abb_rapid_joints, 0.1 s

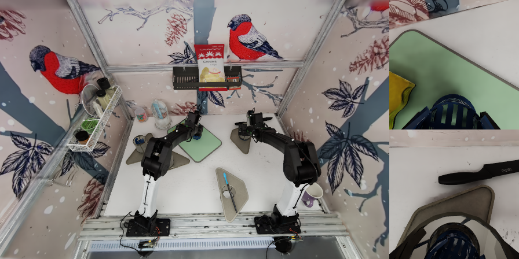R joints 9 108 75 -10 6 6, 513 -252 114, 72 -1 -69, -2 -100 0, 77. L joints -25 126 98 -17 -5 -5, 541 65 92, 66 -22 -71, -31 -95 0, 51. Camera -131 70 880, 65 1 -76, -1 -100 -2
T_ROB_R: MoveAbsJ [8.6,108.3,75.2,-9.7,6.2,6.1], vmax, fine, tool0;
T_ROB_R: g_MoveTo 76.5;
T_ROB_L: MoveAbsJ [-25.2,126.1,97.6,-16.6,-4.7,-5.2], vmax, fine, tool0;
T_ROB_L: g_MoveTo 51.5;

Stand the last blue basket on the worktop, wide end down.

T_ROB_R: MoveAbsJ [8.5,108.2,74.2,-9.4,5.9,6.3], vmax, fine, tool0;
T_ROB_R: g_MoveTo 70.2;
T_ROB_L: MoveAbsJ [-25.3,126.2,97.7,-16.3,-4.9,-5.1], vmax, fine, tool0;
T_ROB_L: g_MoveTo 40.3;
